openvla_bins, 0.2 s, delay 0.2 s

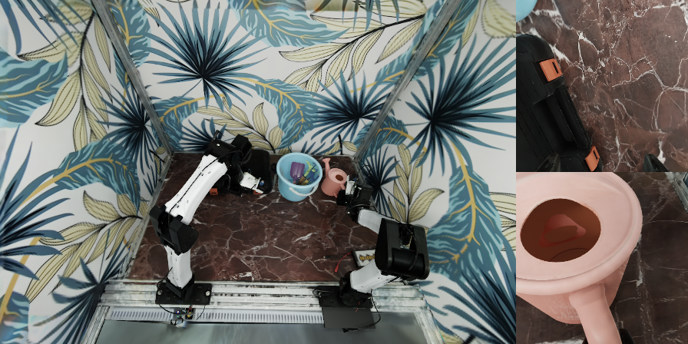R 414 102 950, 7 -25 96, 99 11 -5, 15. L -63 65 762, 17 52 84, -35 83 -44, 58. Camera 886, 3 -62 -78

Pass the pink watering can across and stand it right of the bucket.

128 131 131 128 128 128 0 128 128 128 128 128 128 160
